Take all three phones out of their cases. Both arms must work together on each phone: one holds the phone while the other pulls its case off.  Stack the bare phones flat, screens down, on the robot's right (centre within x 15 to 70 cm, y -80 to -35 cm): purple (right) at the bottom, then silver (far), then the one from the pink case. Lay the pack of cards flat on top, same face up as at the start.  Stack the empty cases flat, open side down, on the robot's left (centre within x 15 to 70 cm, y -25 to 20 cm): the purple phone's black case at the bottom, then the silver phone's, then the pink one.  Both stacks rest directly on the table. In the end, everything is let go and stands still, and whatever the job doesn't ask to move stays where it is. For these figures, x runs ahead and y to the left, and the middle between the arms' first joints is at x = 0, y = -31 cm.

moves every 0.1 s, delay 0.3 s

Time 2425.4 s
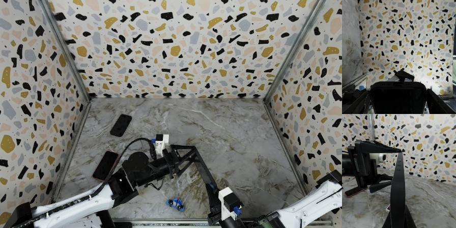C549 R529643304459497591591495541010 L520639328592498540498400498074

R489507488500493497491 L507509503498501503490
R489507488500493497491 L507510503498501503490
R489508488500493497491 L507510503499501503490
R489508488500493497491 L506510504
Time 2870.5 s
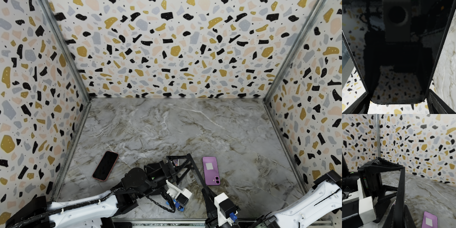C549 R526644300455498589589493545010 L518650325589489545509599506074

L492502496499497501490
R501497501 L494500497
R501496501 L496498498
R501496501 L497498499
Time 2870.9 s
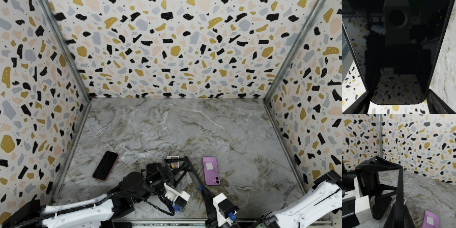C549 R525646300452500588587492548009 L515653324587492549507600504074

R501497501 L498498498
R501497501 L498499498
R502498501 L498499498
R502498501 L498500498
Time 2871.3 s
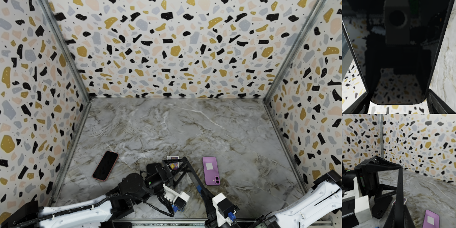C549 R525646300451501587587492548009 L515653324586492550507600503074

R502499502
R502499502
R502499502
R502499501
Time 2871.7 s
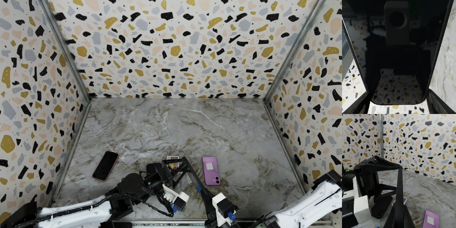C549 R525646300451501587587492548009 L514652324586492550507600504074

R502499501
R502499501
R502499501
R502499501
R501499501501501501514
R501499501501501500510
R501499501501501500507
